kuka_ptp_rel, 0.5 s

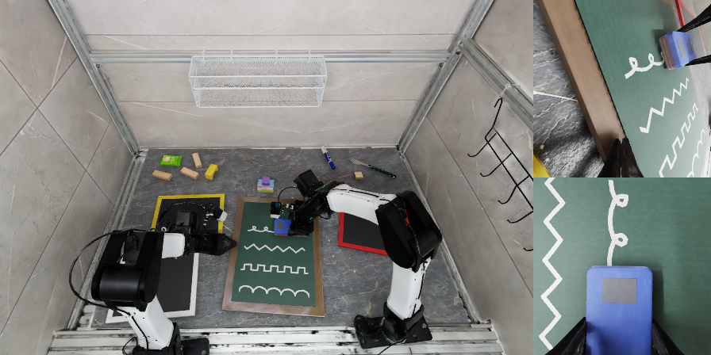R joints 27 110 70 -34 -20 -51, 339 -71 44, 8 42 -90, 99 -17 1, 55. L joints -9 102 38 -1 48 2, 302 132 26, 18 -78 -60, -44 -61 66, 0. Camera -111 69 898, 62 -7 -78, -11 -99 1

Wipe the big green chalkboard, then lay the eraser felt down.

R: PTP_REL {A1 0.56, A2 0.57, A3 0.86, A4 -0.12, A5 -0.14, A6 0.72}
R: GRIP(37.8)
